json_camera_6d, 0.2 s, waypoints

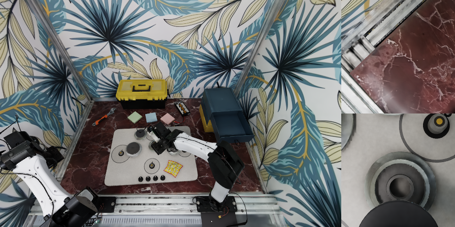R -69 185 869, -34 31 89, 68 -57 46, 60. L -520 215 665, -29 37 88, 68 -57 46, 52. Camera 888, 1 -62 -78
{"right": {"position": [-0.069, 0.185, 0.869], "rotation": [-0.650, -0.760, 0.014, 0.677, -0.571, 0.464], "gripper": 0.060}, "left": {"position": [-0.520, 0.215, 0.665], "rotation": [-0.673, -0.734, 0.094, 0.682, -0.567, 0.462], "gripper": 0.052}}

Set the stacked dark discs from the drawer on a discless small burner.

{"right": {"position": [-0.092, 0.176, 0.897], "rotation": [-0.647, -0.762, 0.010, 0.680, -0.572, 0.458], "gripper": 0.055}, "left": {"position": [-0.520, 0.215, 0.665], "rotation": [-0.673, -0.733, 0.093, 0.681, -0.567, 0.463], "gripper": 0.052}}
